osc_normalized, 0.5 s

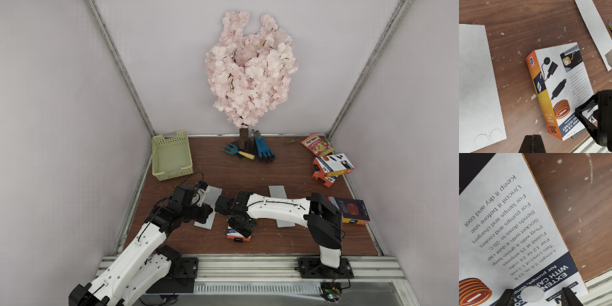R 133 22 64, -2 -4 -100, -57 -82 4, 41. L 187 155 147, 38 -54 -76, -42 -83 38, 2. Camera -120 59 887, 64 2 -77, 0 -100 -2

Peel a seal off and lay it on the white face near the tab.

[0.004, 0.018, 0.049, 0.050, -0.020, 0.000, 0.10, 0.000, 0.000, 0.000, 0.000, 0.000, 0.000, 0.96]
